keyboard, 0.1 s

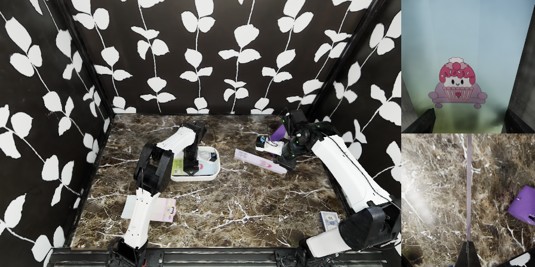R 300 666 417, -15 97 20, 40 -12 91, 0. L -30 853 501, -1 100 -7, 3 -7 -100, 77. Camera 878, 1 77 64, 100 -2 0

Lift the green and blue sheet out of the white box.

L> s2 k1 x6
